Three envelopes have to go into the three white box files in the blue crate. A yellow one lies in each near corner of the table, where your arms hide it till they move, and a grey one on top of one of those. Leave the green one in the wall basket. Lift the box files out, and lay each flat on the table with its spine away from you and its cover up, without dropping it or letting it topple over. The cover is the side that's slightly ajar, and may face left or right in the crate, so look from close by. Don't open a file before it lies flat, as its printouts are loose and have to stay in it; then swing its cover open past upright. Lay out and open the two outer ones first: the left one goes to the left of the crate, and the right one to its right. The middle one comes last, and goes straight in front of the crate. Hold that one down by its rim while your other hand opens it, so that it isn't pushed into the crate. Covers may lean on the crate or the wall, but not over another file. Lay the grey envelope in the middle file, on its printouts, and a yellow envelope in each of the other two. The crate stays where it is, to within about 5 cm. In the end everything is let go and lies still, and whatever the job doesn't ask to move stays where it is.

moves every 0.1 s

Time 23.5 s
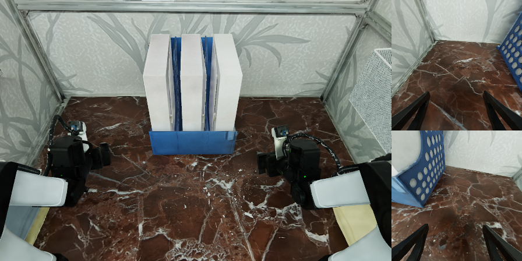C547 R563664374489547588598490517095 L417660374480544588598503520095

R490493499503501501500 L514493499503501500500
R481485498506502502500 L527487497506502500500
R475480497509502503500 L535482496508503500500
R476473497511505504500 L534476495511501500500
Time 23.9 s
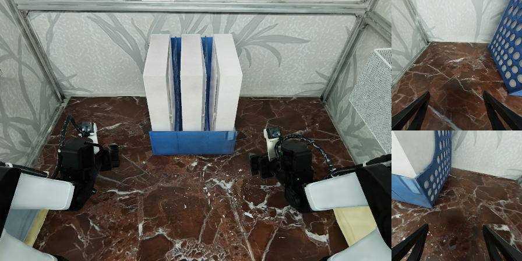C547 R556662372487544589598490520095 L427658373486541590599504514095

R479469499513507505500 L531472496512499500500
R480467500513508505500 L529473496512499500500
R481468500513508505500 L529472495512498499500
R481467500513509506500 L529472495513498499500
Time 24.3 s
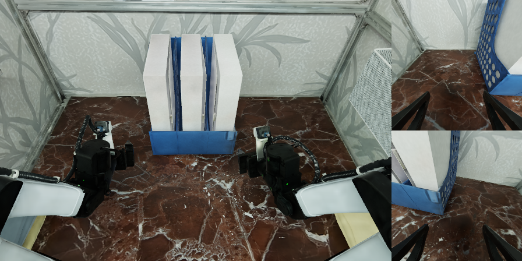C547 R547656371487536592598490518095 L440652372490533594599504509095

R481465501514509506500 L529472495513498499500
R480463502515509507500 L529471496513498498500
R480460503515509507500 L529471497513498498500
R480462504515509507500 L529471499512498498500
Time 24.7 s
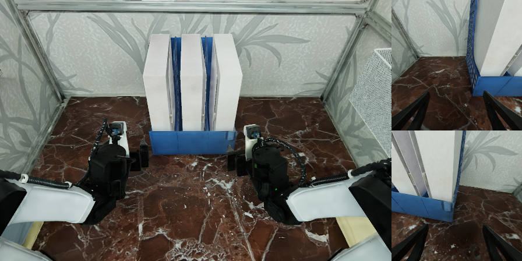C547 R538649369489525596599491514095 L452646369494523597600503505095

R479465503514509507500 L531470500513498498500
R479468502513509507500 L532471500512498499500
R481469502512508507500 L530473500512498499500
R489473503510507506500 L519478501509497500500
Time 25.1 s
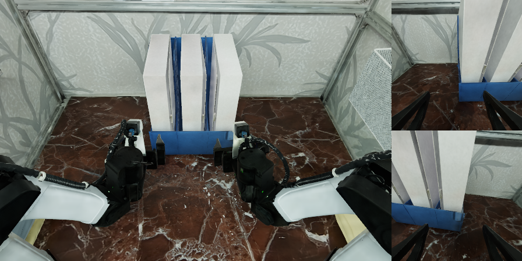C547 R529642369491515599599493510095 L464640368497514599600502503095

R492476503509507505500 L514480501508497499500
R492479502508506504500 L512482500507498500500
R489481501507505504500 L515484500507499500500
R490482501506504503500 L514486500506499500500
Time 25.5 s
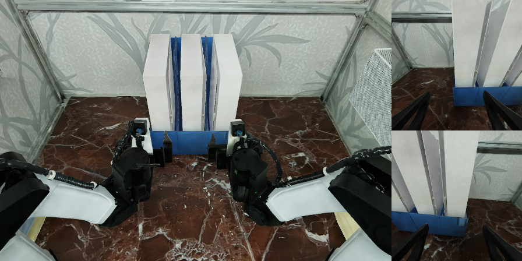C547 R526638369494509599600496507095 L469636368498508600600501502095

R493483501506504503500 L511488501505499500500
R495485502505504502500 L509488501504498500500
R495487502504504502500 L509489501504499500500
R494488501504503502500 L509491501503499500500
